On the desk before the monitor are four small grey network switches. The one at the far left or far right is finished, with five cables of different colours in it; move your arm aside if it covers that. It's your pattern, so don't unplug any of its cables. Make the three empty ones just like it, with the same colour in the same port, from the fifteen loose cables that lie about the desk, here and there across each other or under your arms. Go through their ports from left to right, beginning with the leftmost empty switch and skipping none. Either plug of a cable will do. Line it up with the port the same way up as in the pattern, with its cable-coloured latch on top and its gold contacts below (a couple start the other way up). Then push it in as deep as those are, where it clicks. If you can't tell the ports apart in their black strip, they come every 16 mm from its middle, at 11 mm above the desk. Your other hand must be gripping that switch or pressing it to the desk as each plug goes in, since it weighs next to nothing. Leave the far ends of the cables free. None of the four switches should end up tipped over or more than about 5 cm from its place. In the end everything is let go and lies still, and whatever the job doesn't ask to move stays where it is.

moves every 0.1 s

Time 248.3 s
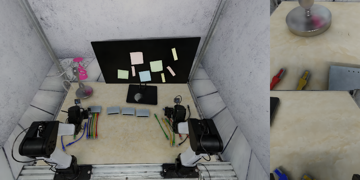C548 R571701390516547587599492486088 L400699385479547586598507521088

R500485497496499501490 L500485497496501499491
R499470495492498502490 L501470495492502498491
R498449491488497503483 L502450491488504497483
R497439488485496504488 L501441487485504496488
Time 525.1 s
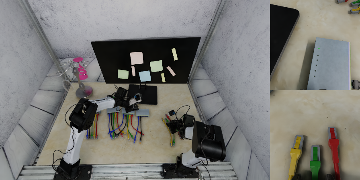C548 R559718368466567566589500546027 L504706391576563514518501402014

R502501500
hold
hold
hold
R501501500499500500473
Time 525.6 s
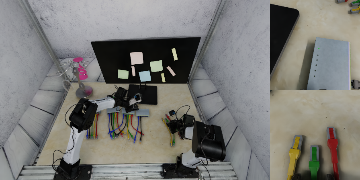C548 R559718368466567566589499546019 L504706391576563514518501402014

R500501500500500500473
R500501499499500500489
R500501499499500500495
R500501499499500500495
R500501499499500500495
R498483498
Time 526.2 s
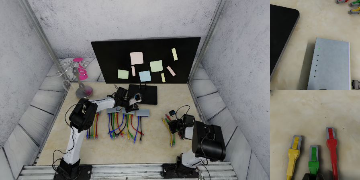C548 R559718368467568566589499546006 L504705391576563514518501402014

R497466497499502500495
R493443496500505500495
R490429497501507500495
R485428491498510501495
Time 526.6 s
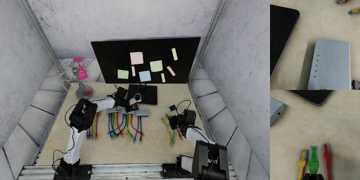C548 R558703369470565569590496544006 L504705392576563514518501402014

R482434484495512502495
R477444478493513503495
R475450475492514503495
R475462475493514502495
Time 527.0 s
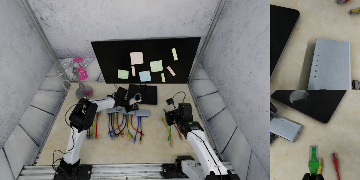C548 R548681365473565571592496538006 L504705392576563515518501402014

R478469477495514501495
R479479478497515500495
R478482480499515500495
R476484482501516501495
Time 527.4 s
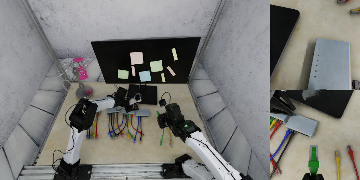C548 R534675355477571567594498535006 L504705392576563515518501402014

R476485484503517502495
R476489487504518502495
R476493490505518502495
R475497493506518503495
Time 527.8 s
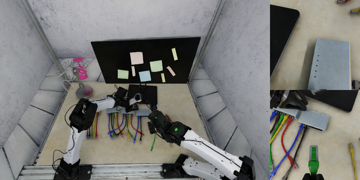C548 R523676347484573567596495529006 L504705392576563515518501402014

R474500496506517504495
R477506502507517505495
R478511507507516506495
R483518513507515506495
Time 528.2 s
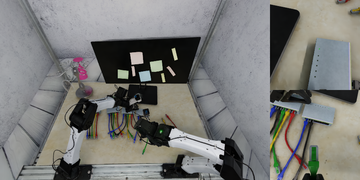C548 R516682345492573567598492520006 L504705392576563515518501402014

R486523518508513507495
R493528521507512506495
R496530523507510506495
R496528526507510507495
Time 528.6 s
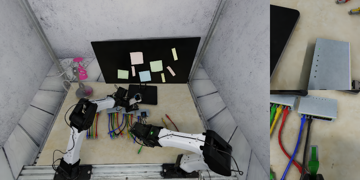C548 R514696348500573568599492509006 L504705392576563515518501402014

R496528528508509507495
R495528530508509507495
R495526530508508506495
R495513524508506506495
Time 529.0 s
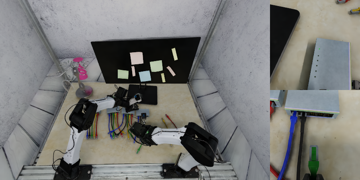C548 R514709355505573568600492502006 L504705392576563515518501402014

R495507524508504506495
R495504525507502506495
R498507525506502504495
R498507520505501502495
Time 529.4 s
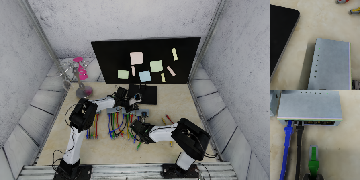C548 R514713361506571570600495497006 L504705392576563515518501402014

R496503517504499503495
R495500516504499503495
R496498516503499503495
R496498514503499502495
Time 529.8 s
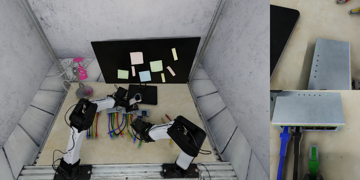C548 R515716364506570571600495497006 L504705392576563515518501402014

R494497514503498503495
R493495516503498503495
R493494516504499503495
R493493514504499503495
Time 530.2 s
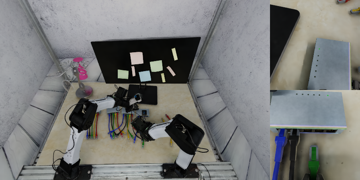C548 R515717366506571570600494498006 L504705392576563515518501402014

R492491511504499503495
R492490510504499504495
R493490510504500504495
R493490510504500504495
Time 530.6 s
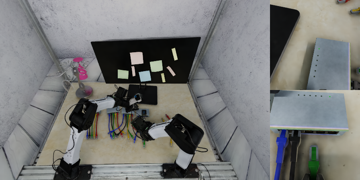C548 R515717367505571571600495498006 L504705392576563515518501402014

R494491508504500503495
R495493506503500502495
R498496503
R499498501
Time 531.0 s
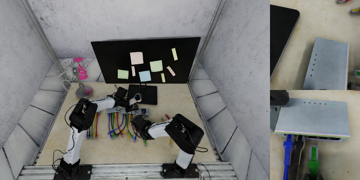C548 R513715369503569572600498498006 L504705392576563515518501402014

hold
hold
hold
R498502502500503501495 L509502501500503500500
R495504504501507502495 L518505502500505500500
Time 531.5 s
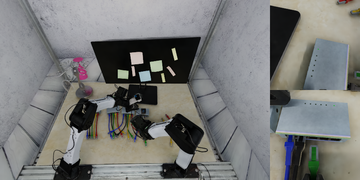C548 R512715369503569573600499497006 L505703393577562515518502402014

R496504503500506501495 L516507502500505500500
R501505501500506500495 L514523496497505502500
R504504497499504499495 L510535490494505503500
R504504496499503498495 L509537491494505503500
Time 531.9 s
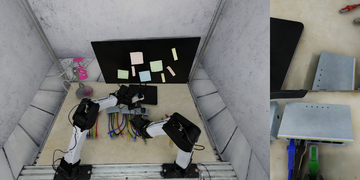C548 R511715371504568573600501493006 L510704395577562515515504401014

R504504498 L505532490495504502500
R504504499 L502526488496503501500
R504504501 L501522487497503501500
R504503502 L500524486497503501500
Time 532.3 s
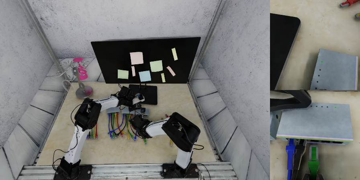C548 R511715371505568573600500493006 L510707394577563513514504401014

R504503503 L499525485496503501500
R503503502 L499522486497502501500
R503503501 L500519489497502500500
R503502501 L500516490497502500500
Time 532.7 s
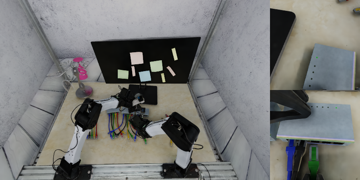C548 R511716371505568573600500492006 L510710393577563512514503401014

R503502501 L501513491498502500500
R503502501 L501514491497502500500
R503502500 L501514490497502500500
R503502499 L500513491497502500500
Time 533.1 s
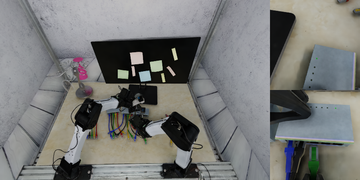C548 R511716372506568573600500492006 L510710393577562513513504401014

R502501499 L500513492497502501500
R502501501 L499513492496501502500
R502501503 L498512493496501503500
R501500503 L498512493496501502500
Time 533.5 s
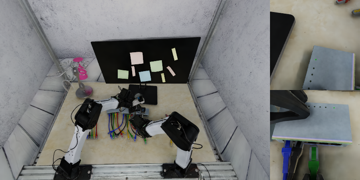C548 R512716372507569572600499492006 L511710393578561512513504401014

R500500502 L498512493496501502500
L498512493496501502500
L498511494497500503500
L498511495497500503500
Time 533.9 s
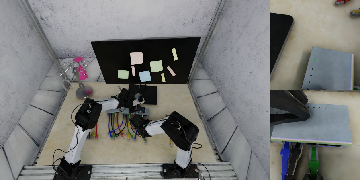C548 R512716372507569572600499492006 L511710392579561512512504401014

L498511495497500503500
L498510495497500503500
L498510495497500503500
L498510495497500503500
L498510495497500503500
L498510496497500503500
L498510495497500503500
L498510496497500503500
L498510496497500503500
R497500502500502501495 L498510495497500503500
R494500503500504501495 L498510495497500503500
R493500504500506501495 L498510496497500503500
R497500501500505500495 L498510495497500503500
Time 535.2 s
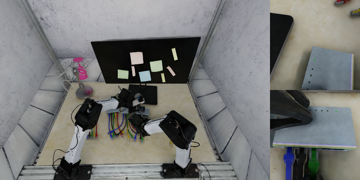C548 R511717374509569572599499489006 L511710392579561512512504401014

R499499499500503500495 L498510495497500503500
R499499497 L498510496497500503500
R499499497 L498510495497500503500
R499499497 L498510495497500503500
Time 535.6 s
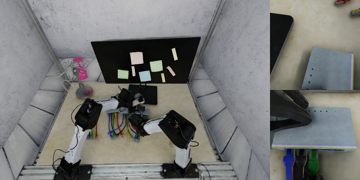C548 R511717374510569572599500487006 L511710392579561512512504401014

R499499497 L498510495497500503500
R499499498 L498510496497500503500
L498510496497500503500
L498510496497500503500
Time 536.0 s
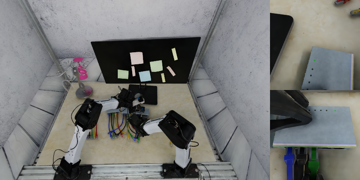C548 R511716374510569572599499487006 L511710392579561512512504401014

L498510496497500503500
L498510495497500503500
L498510496497499503500
L498510496497499503500
L498510495497500503500
L498510496497500503500
R501500500 L498510496497499503500
R502499501 L498510496497499503500
R503499502 L498510495497499503500
R503499503 L498510496497499503500
R503499505 L498510496497499503500
R502499506 L498510496497499503500
R501499508 L498510496497499503500
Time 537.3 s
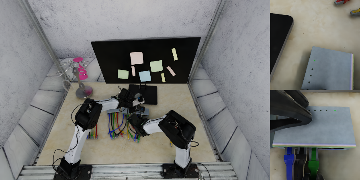C548 R511716374510569572599499487006 L511710392579561512512504401014

R501499509 L497510496497499503500
R500499509 L498510496497499503500
R500499508 L498510496497499503500
R499499507 L498510496497499503500
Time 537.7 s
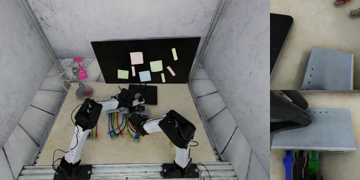C548 R511716375510569571599498487006 L511710392579561512512504401014

R500499506 L498510495497499503500
R499499506 L498510496497499503500
R499499505 L497510496497499503500
R499499504 L497510496497499503500
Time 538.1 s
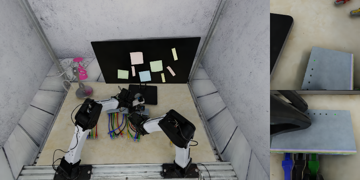C548 R512717375511569571599498487006 L511710392579561512512504401014

R499499503 L498510496497499503500
L498510496497499503500
L498510496497499503500
L497510496497499503500
L498510496497499503500
L498510495497499503500
L497510496497499503500
L497510496497499503500
L497510496497499503500
L498510496497499503500
L498510496497499503500
R499499500501500501514 L498509496497499503500
R500500499501500501510 L498508496497499503500
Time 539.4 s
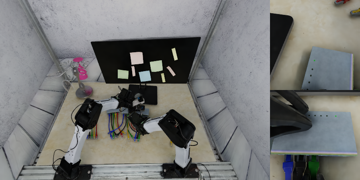C548 R511716377509568573599500487012 L511710392579561512512504401014

R502499498501500501511 L498505496497499503500
R507503491498500498500 L498503496497499503500
R508493487496499496500 L499483498497499503500
R508482485495499496500 L500463500497499503500
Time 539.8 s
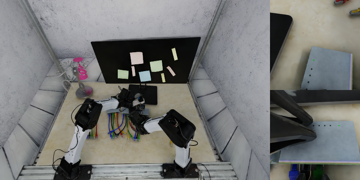C548 R510714378507565575599504487018 L511710391578562510511502401014

R518474483495495495500 L500464500498499503500
R527472481495491495500 L500465505
R538482478494488493506 L500466512505498497500
R544496474492485491506 L500465515507498496500
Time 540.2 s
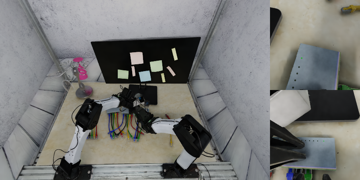C548 R516702378503562578599507491020 L511710388575566505510495401014

R542505473491483491509 L501465515508498496500
R539507474492481493506 L501466515508498496500
R535508475493480495509 L502467515509498495500
R532510475493479495506 L504469515509499495500
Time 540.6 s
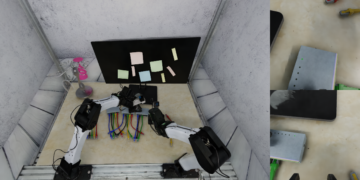C548 R533700374497564577600501503033 L511705388575566505511496401014

R529514475493478496500 L503478512507499496500
R527517475493477496500 L502490510504499497500
R513516478493480498500 L499501505
R507518478494481498500 L495508506500501500500
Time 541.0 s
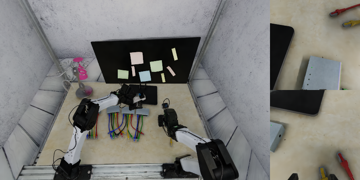C548 R546702372491564576599498514034 L511700391577563510511501401014

R502519479494481500500 L492510506500502500500
R506521478494483500500 L491512506499504501500
R503517481494486501500 L493514503498504501500
R497516482494487501500 L496518498496505501500
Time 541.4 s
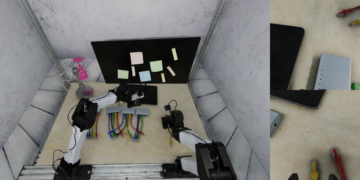C548 R551705371484564575597496524034 L509697396578562513511507401014

R495516483494488502500 L498525492494505501500
R496519482494490502500 L498529491493505502500
R495521481493490502500 L498528491493504502500
R494521481492491502500 L498527492493504502500
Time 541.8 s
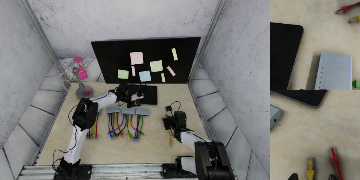C548 R553706370480564575595495530034 L508699396578562511509507401014

R495520482492491502500 L498524493493504501500
R495519482492492503500 L498524493493504501500
R493519482492493503500 L499524493493503501500
R490517482492494503500 L499523492493503501500
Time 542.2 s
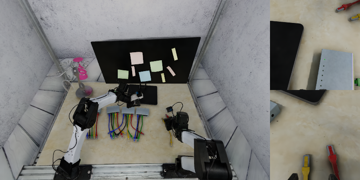C548 R554707370478564574594494533034 L508700396578562510508507401014

R489515483492495503500 L500522491493503501500
R490514483492496503500 L500521491493503501500
R490514483491496504500 L500521492493502501500
R490515483491496504500 L500521492493502501500
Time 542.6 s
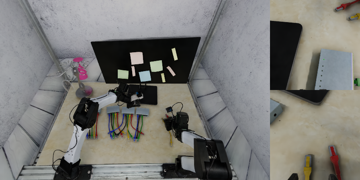C548 R553708369476563574594494535034 L508701396578562509507505400014

R491514484492497503500 L500519492494502501500
R494513486492498502500 L499511494496501501500
R497509490494499502500 L500503497
R498504494496500501500 L500499499
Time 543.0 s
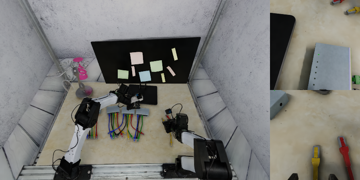C548 R552711366474567569593498537034 L508706394577563505506501400014

R499501498 L501498499
hold
R500498502
R501497502
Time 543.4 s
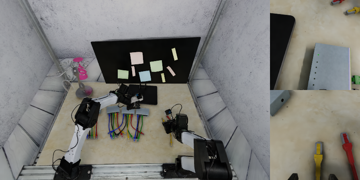C548 R552712365473569568593499537034 L508706394577563505506500400014

R501497502
R501497502
R501498502
R501499502
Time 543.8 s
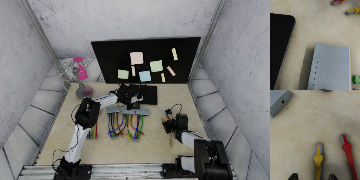C548 R552711365473568568593499537034 L508706394577563505506500400014

R501499502
R501499502
R502505504
R502509506501502500500
R502512507
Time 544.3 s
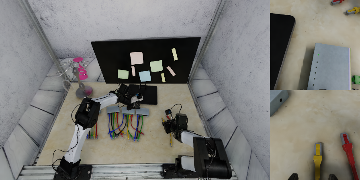C548 R552713365474569568593500537034 L508706394577563505506500400014

R502511507502502500500
R501507505
R501507503
R500508502
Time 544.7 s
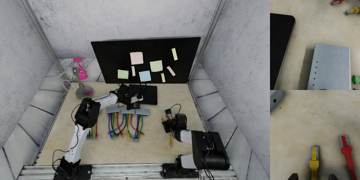C548 R552715368475568569594499535034 L508706394577563505506500400014

R500511501
R500513500
R500509500
R500506500
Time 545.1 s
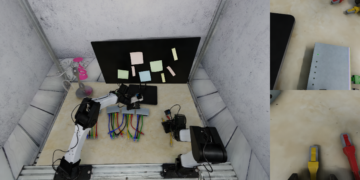C548 R552718368475568568594500535034 L508706394577563505506500400014

R500503499 L500498501
R500503498
R500505497
R500505496
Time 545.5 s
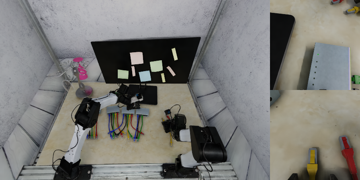C548 R552717369475567570594499535034 L508706394577563505506500400014

R500505497
R500503498
hold
hold
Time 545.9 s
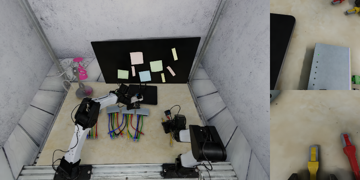C548 R552718368475567569594499535034 L508705394577563505506501400014

hold
hold
hold
R500500499500500500466
R500500499500500500466
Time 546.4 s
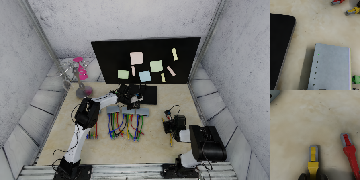C548 R552718368475567570594499535010 L508705394577563505506501400014

R500501499499500500486
R500501499499500500495
R500500499499500500495
R500500499499500500495
R499484499499501500495
R498467498
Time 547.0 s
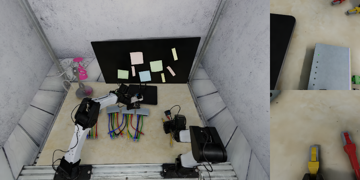C548 R552717367475568569594499535006 L508705394577563505506501400014

R495445498500505500495
R493432499500508500495
R490434492496511500495
R490441485492513500495
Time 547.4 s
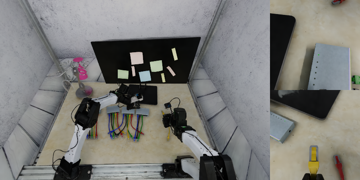C548 R547693369477562575595497532006 L508705394577563505506501400014

R487449479491515500495
R485452476491516500495
R484461475493516500495
R487468478494516499495
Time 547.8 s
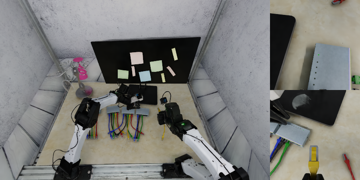C548 R537677363481566573597499526006 L508705394577563505506501400014

R486478479496516499495
R484482480498516499495
R481488481499516499495
R480490483501516499495
